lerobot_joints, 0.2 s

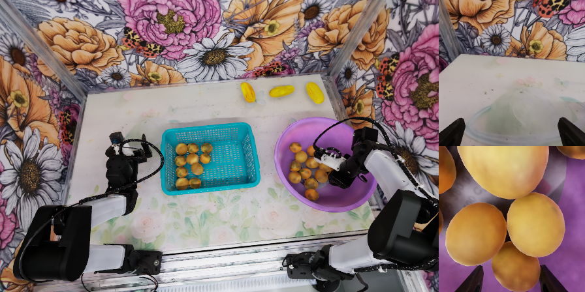R joints -18 99 63 -51 2 -68, 291 -406 41, 4 -6 -100, 77 -64 7, 56. L joints 0 90 20 56 -13 -4, 392 339 116, 95 22 -23, 23 -97 1, 93. Camera 45 4 822, 42 2 -91, 2 -100 -1
{"right_j1.pos": -17.9, "right_j2.pos": 99.1, "right_j3.pos": 62.7, "right_j4.pos": -50.5, "right_j5.pos": 2.1, "right_j6.pos": -68.4, "right_grip.pos": 61, "left_j1.pos": 0.2, "left_j2.pos": 90.0, "left_j3.pos": 20.2, "left_j4.pos": 56.2, "left_j5.pos": -13.4, "left_j6.pos": -3.9, "left_grip.pos": 100}

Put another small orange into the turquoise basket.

{"right_j1.pos": -17.8, "right_j2.pos": 100.7, "right_j3.pos": 61.9, "right_j4.pos": -48.3, "right_j5.pos": 1.6, "right_j6.pos": -68.5, "right_grip.pos": 61, "left_j1.pos": 0.2, "left_j2.pos": 90.0, "left_j3.pos": 20.2, "left_j4.pos": 56.2, "left_j5.pos": -13.4, "left_j6.pos": -3.9, "left_grip.pos": 100}
